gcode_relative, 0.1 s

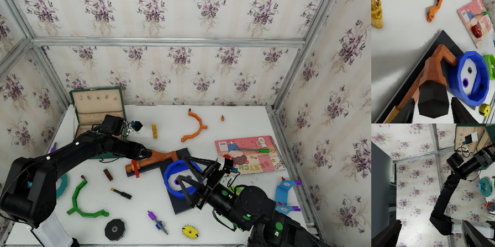R 157 -69 364, 63 77 7, -13 19 -97, 80. L 369 93 108, 22 -65 -73, -49 -71 50, 48. Camera -113 -62 867, 65 -1 -76, 0 -100 2

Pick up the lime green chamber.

T1 G91 G1 X2.1 Y-12.7 Z1.5 A-3.5 B1.5 C0.7 S89.0
T2 G91 G1 X-2.0 Y4.0 Z3.7 A0.0 B0.1 C0.0 S47.6
